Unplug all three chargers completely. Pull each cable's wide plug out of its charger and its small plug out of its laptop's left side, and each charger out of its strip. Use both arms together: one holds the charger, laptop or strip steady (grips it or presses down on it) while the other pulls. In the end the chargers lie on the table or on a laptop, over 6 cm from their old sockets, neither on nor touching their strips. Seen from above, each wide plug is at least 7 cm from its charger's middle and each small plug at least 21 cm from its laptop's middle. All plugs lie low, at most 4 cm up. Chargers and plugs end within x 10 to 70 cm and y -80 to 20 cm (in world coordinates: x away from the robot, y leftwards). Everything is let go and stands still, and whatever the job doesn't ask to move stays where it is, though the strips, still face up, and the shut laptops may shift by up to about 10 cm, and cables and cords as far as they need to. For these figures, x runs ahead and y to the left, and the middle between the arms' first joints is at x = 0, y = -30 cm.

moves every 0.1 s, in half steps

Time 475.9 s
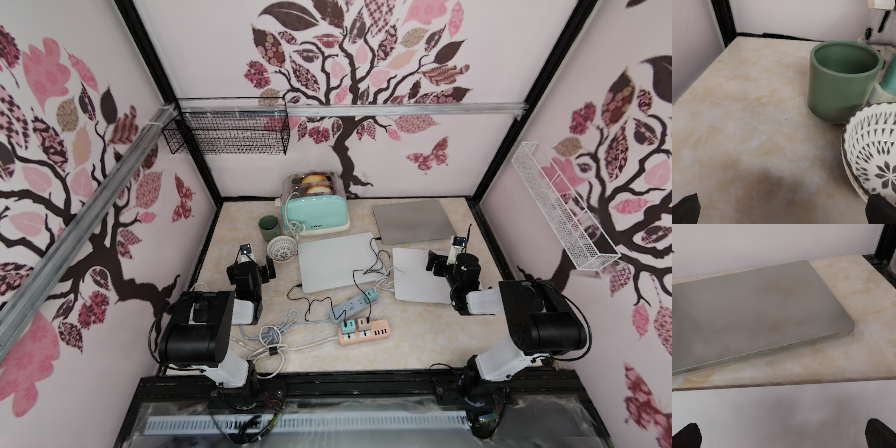C550 R591701386506540591599507491095 L426700377473538589596506527094

R490510481488490497500 L513506491494508500500
R482522464476482496500 L527512482486516498500
R462518432463462492490 L559508466478534498489
R447514408455446488490 L589500453472552497489
R436502397454434486488 L613490449472566497485
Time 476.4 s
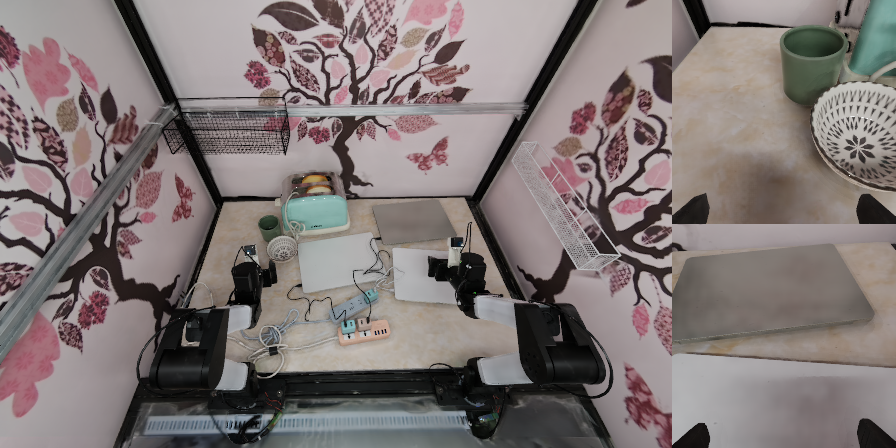C550 R586698378493550586600503507085 L433699373487544589599506512082

R428502395452426486493 L622492443471572499491
R425498400456424487489 L625494439471576499487
R422492401460424488493 L627486440476578498491
R421492397464422489489 L625476439485580496487
R421488397468422490493 L624472435489580495491
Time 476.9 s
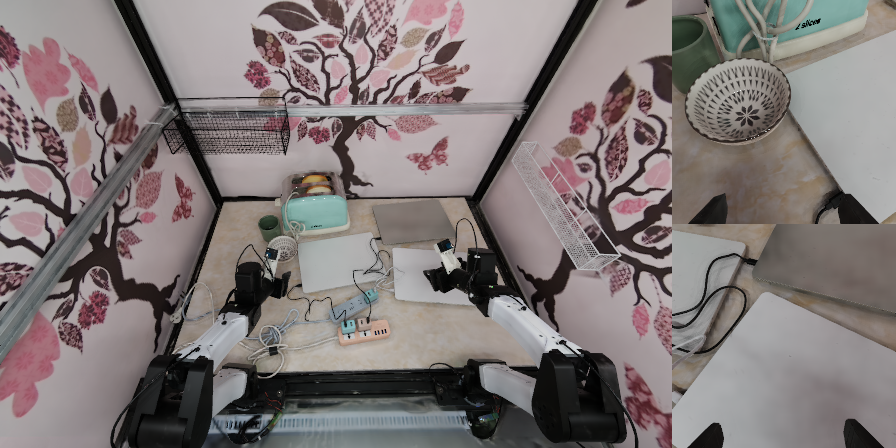C550 R575692364466566567588499547069 L454695363526555580595503467061

R419484398471420491489 L622474426493580494488
R413482399477420492493 L620472422498582491492
R410482400483420495489 L614472412505582489489
R412482403486420498492 L610474404509580488492
R410484410491420502488 L606480393514580485489
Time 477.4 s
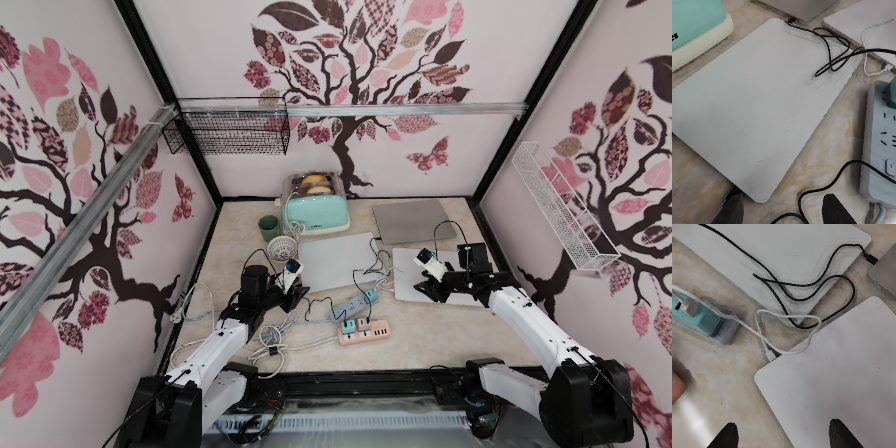C550 R559688350445574539557499582052 L475692349562552559569499428042

R408486416497420505492 L601494382512580485493
R406494416498420508488 L594502378513578483491
R407496414499422512492 L591494381517576482494
R408496416498426514489 L588490401524568479492
R411496419498428514493 L589488420527560476495
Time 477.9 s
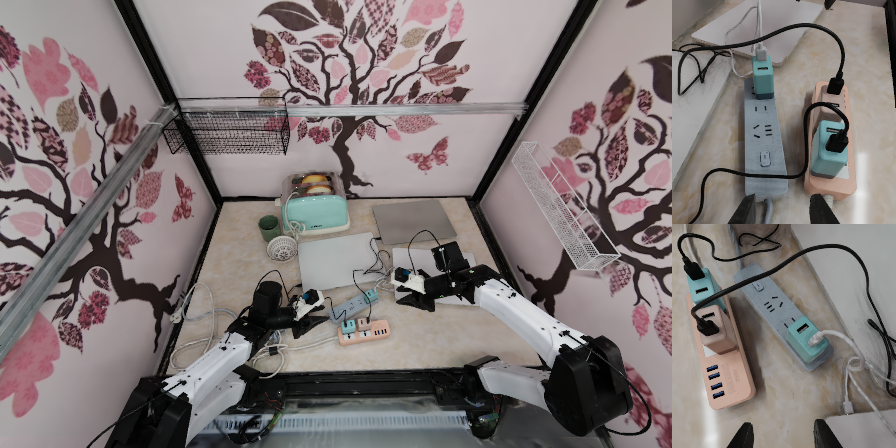C550 R541689337431572509513499599035 L492695327586544526530498405029

R412502432502438515492 L569508450517540484500
R411508444506446518495 L549522471504522491500
R432518458501464513500 L527510492503508495500
R455526466494480509500 L516490502506502493500
R480522474491492504500 L508480508508500492500
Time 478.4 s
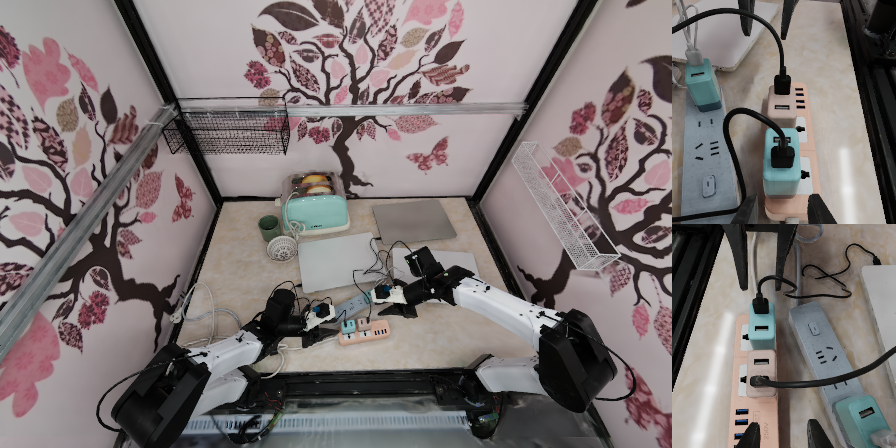C550 R527692329427568492486496599029 L499700321590541515517498401028

R491514479491496502500 L505484505505500495500
R494504482491498502500 L503488503
R498504483489498501500 L504492501
R501506482489498501500 L504492501
R501506480489498501500 L504492501
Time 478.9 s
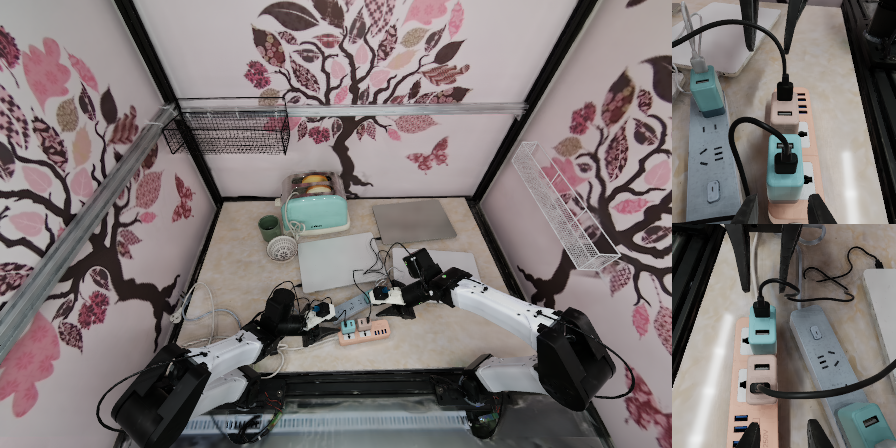C550 R526692329427568492485496599029 L499699321590540515517499402028

R501506482490498499500 L502494501
R500504485492498500500 L502496501
R501502490494498500500
R502500494
hold
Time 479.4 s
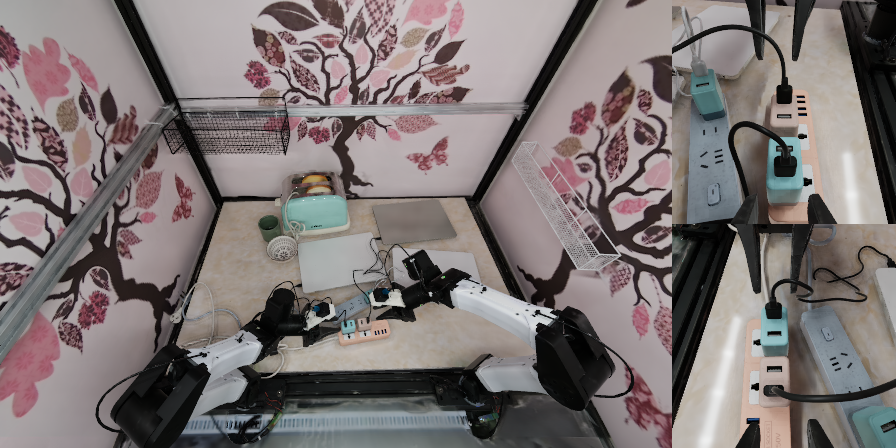C550 R526693327426567489484499599029 L499699321590540515517499401028

hold
hold
hold
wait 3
R492504500 L508500500
R486510498 L516502500
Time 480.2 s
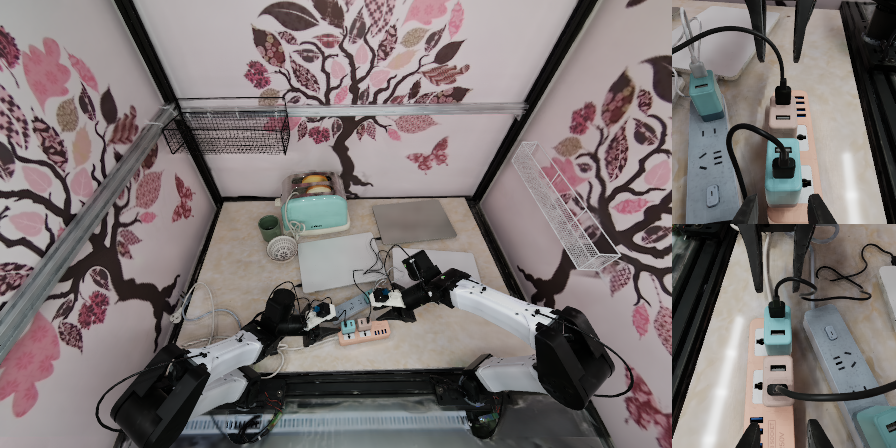C550 R526693326427567488484501599029 L500699321591539515516500401028

R476520496 L530510504501500498514
R469530492 L539520510501498498514
R471532492 L547524516502496499516
R473528501504504499500 L554520522505494497508
R483518510506504500495 L561514528508494494500
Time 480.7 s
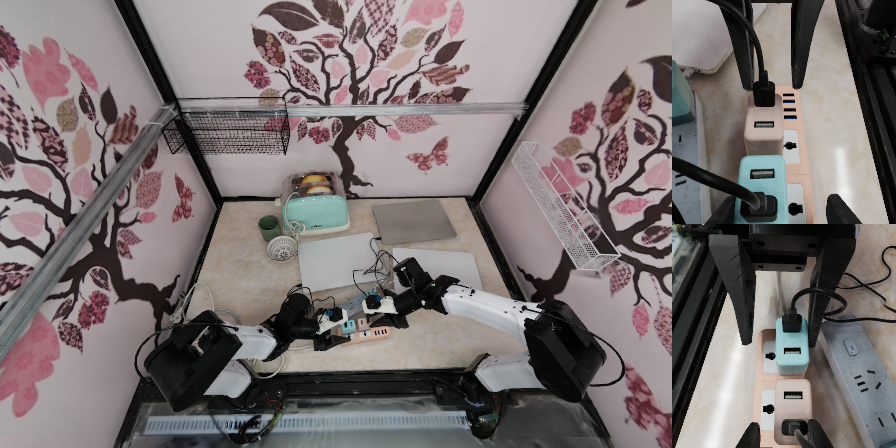C550 R521698323427566484481503598028 L508706320590542511514497401049

R490514514506504500495 L562510533508492492500
R497510512507504498492 L550504530508492492500
R500510508505504497494 L537496526508492492500
R500508506505504497500 L521488524508492494500
R501508504503504497500 L510490517505494495500
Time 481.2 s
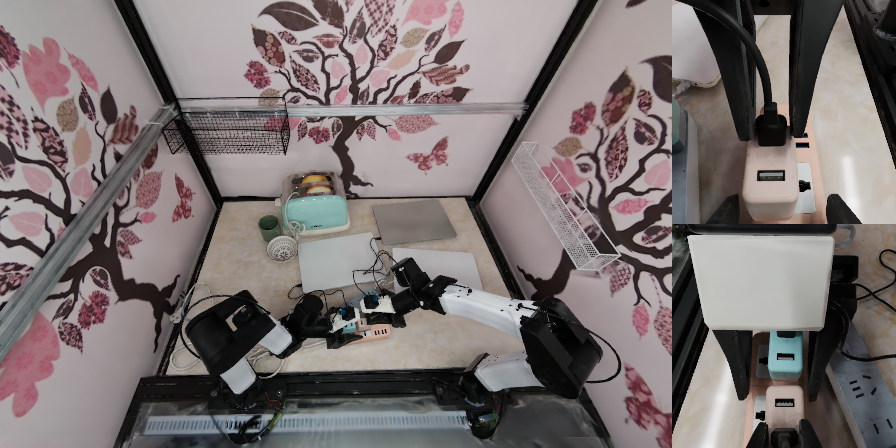C550 R520698324426566485482502598020 L516708322591540514515499401049

R501508504503504497500 L505494514503496497500
R501508504503504497500 L504496509
R501508504 L504498509
R501504504 L504498509
R501502504502502499495 L502498507502498499495
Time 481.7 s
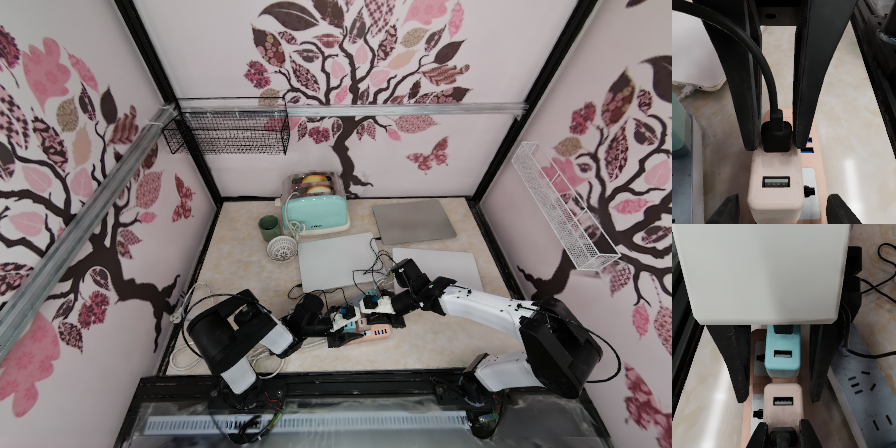C550 R520699325427567487483501599019 L516707323591539515516499401048

R499500502502500501495 L500498506502498501495
R500500500500500500491 L499500504502498501490
R501500498500500500492 L499500502500500500490
R501498498500500500493 L500500500500500500490
R501498498500500500495 L500500500500500500490
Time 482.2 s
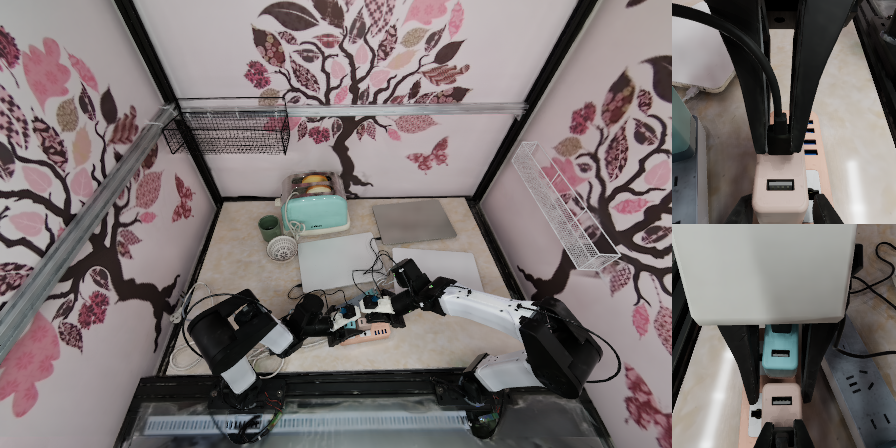C550 R520699325427567488484500599013 L517707324591539516517500401031

R501498498500500500495 L501500498500500500490
R501500498500500500505 L500500500500500500490
L501500498500502500490
L501500498500502500495
L501500498500502500495
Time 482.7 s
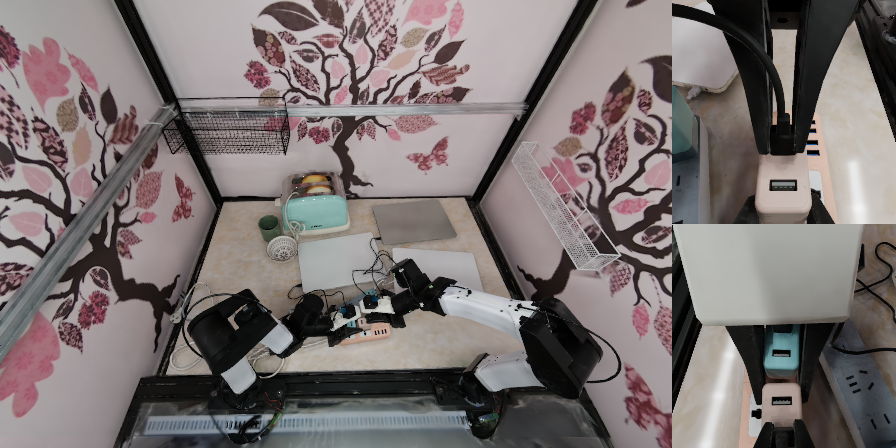C550 R520699325427567488484500599013 L517707324591539516518500402026

R495488503503498505500 L476548481483498518495
R492480508504498509500 L451596467468494537505
R484464512509498515500 L429628448458492551500
R479448517511496520500 L404660432446490565500
R476434523514496524500 L399664426444490566500
R470422527517494529500 L394672423441490569500
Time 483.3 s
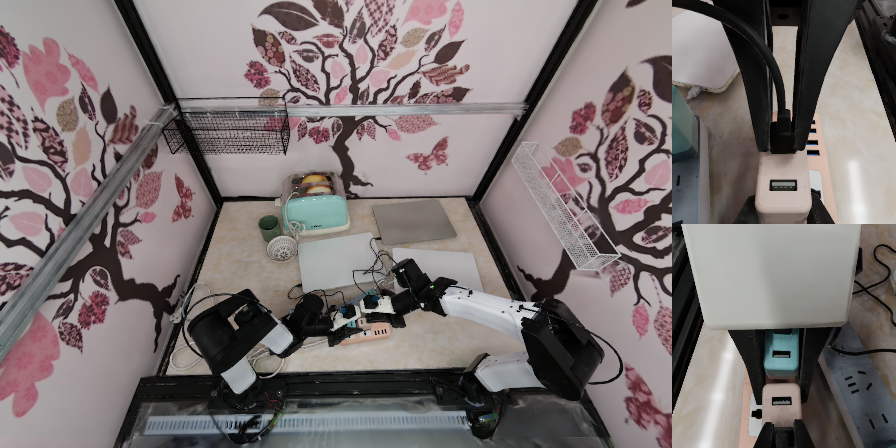C550 R520699325427567488484500599013 L517707324591539516518500402026

R470412529518494534500 L394670421441490569500
R470404529522492537500 L396668421443492570500
R480404528518492534500 L396664421443492568500
R491406527517492529500 L396668421441492569500
R513428520511494513500 L422632441455494552500
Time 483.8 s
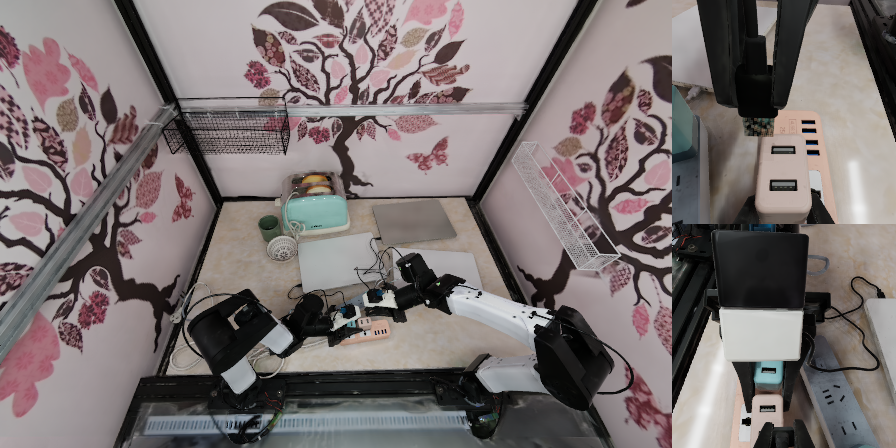C550 R519690328421561492484493598013 L517707324591539516518500402026

R544468499496496493500 L452592461468496535500
R557488486486498484500 L479544478485500517500
R559490480484498481500 L505494495501504498500
R539488483491496487500 L503496497
R521486489495496495500
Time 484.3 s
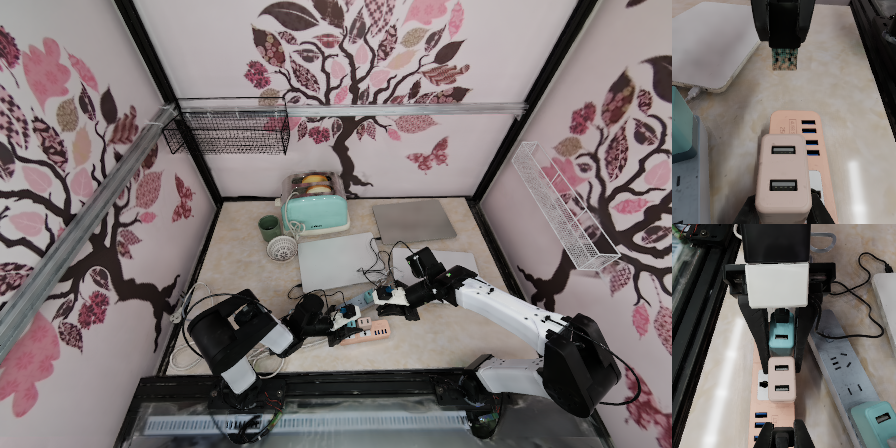C550 R528689326427567487484501599013 L517707324591539516517500402026

R509488496
R505486503
R502484509
R501484511
R500484508
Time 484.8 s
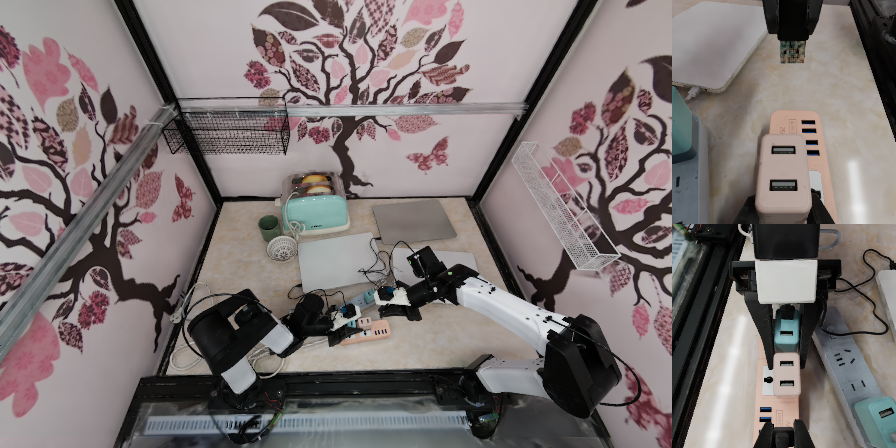C550 R529688326427567487483501599013 L517707324591539516517500402026

R499490504
R500494500
R498496499
R498496499
R498496499
hold
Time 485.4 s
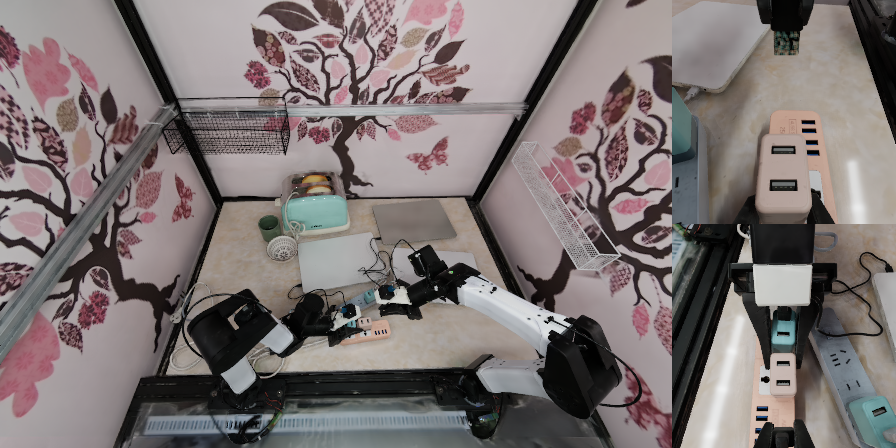C550 R529687326427567487483500599013 L517707324591539516517500401026

hold
hold
hold
hold
R493500511501502496500
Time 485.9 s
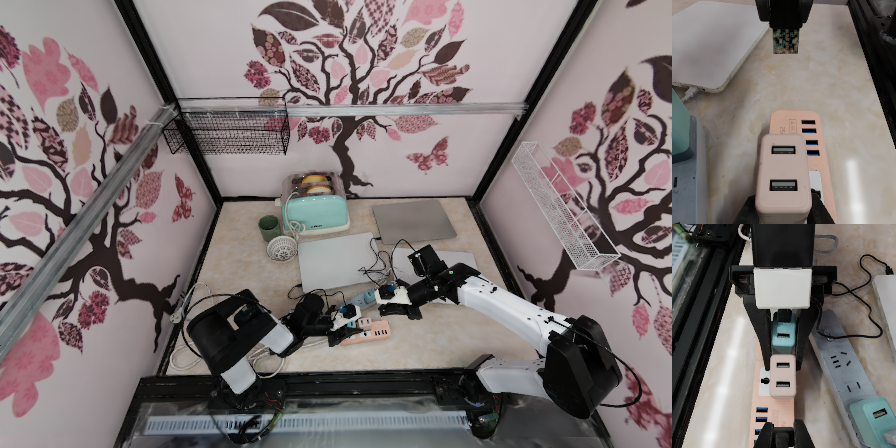C550 R529687326427567487483500598013 L517707324591539515517500401026

R486500521502504492500 L500500500
R471502546501508480500 L498498499499500502514
R462514569498512467500 L498496499498500501510
R446530598496518451500 L496492501499498502520
R441542615495522441500 L493492502499498502512
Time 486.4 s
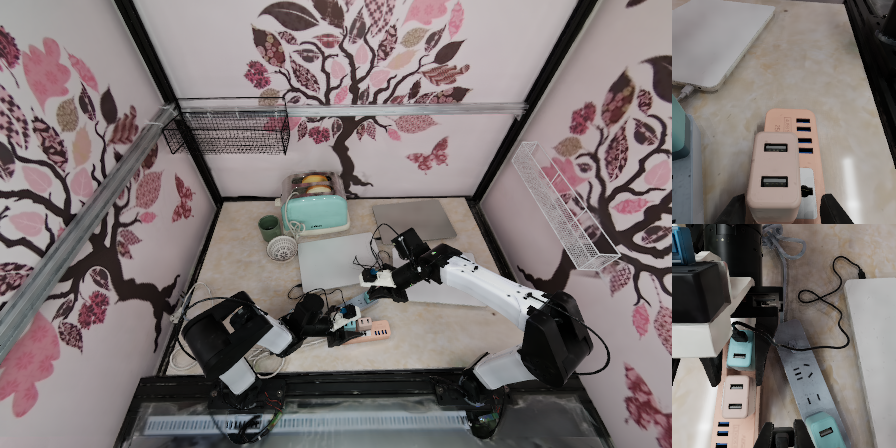C550 R519684339434574490486500599013 L516707323590540514516498401045

R441560625496526435500 L484492500499498502507
R446574627497526433500 L473494499
R452588620496526435500 L447504488491498510500
R457594617496524435500 L424518476482498520500
R467600597499520442500 L417514470480498530500
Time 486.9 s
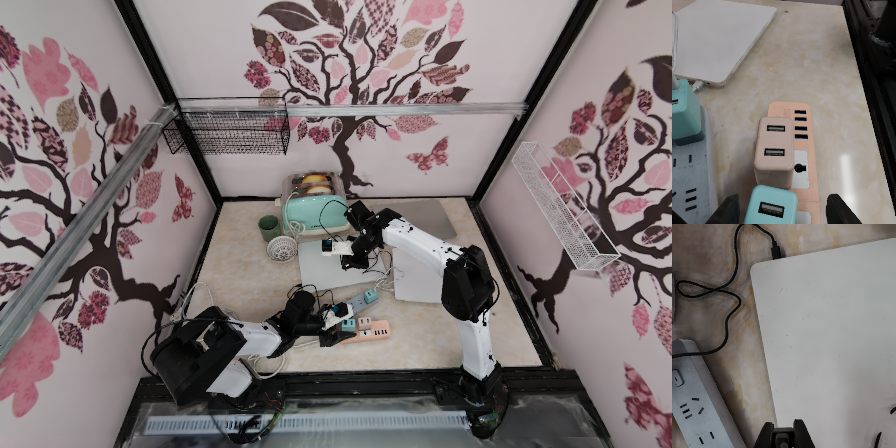C550 R502693368457590498498501600013 L509702322590542514517497401049

R476600576500518446500 L416516466478500538500
R499600537499512450500 L427516464479502542500
R511598513497510454500 L437512471480504544500
R522588495496506460500 L447502474482504545495
R520578495499506465500 L450492479484502545495
